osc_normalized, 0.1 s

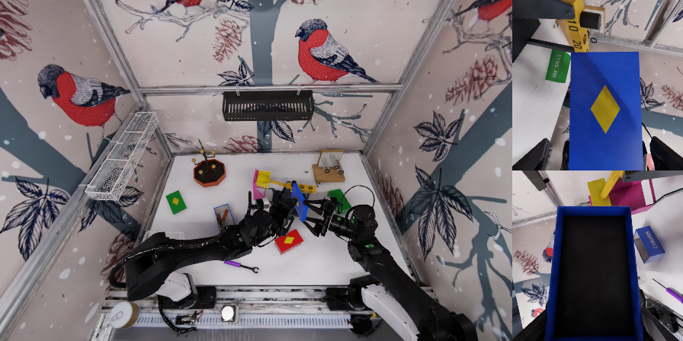R 237 -122 235, 48 87 -9, -25 4 -97, 76. L 243 -79 230, 62 -76 -21, 26 -5 96, 87. Camera -121 34 899, 64 2 -77, 1 -100 -2

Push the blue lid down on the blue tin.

[0.000, 0.000, 0.000, 0.000, 0.000, 0.000, -0.45, 0.015, -0.013, -0.008, 0.000, 0.000, 0.000, -0.94]
